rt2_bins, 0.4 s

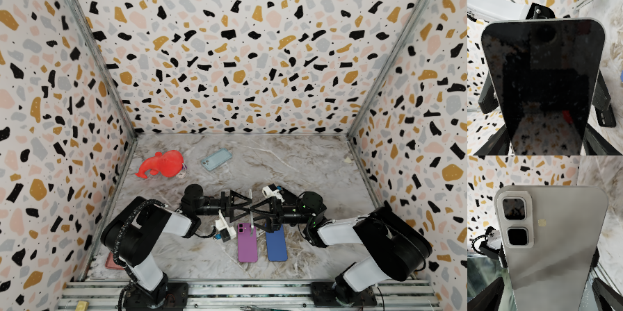R 200 -12 182, 0 100 -1, -1 -1 -100, 94. L 232 7 181, -1 -100 0, 0 0 -100, 71. Camera -136 61 893, 64 -1 -77, -1 -100 1

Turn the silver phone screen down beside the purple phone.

0 128 128 128 128 128 128 83 128 128 128 128 128 129 89
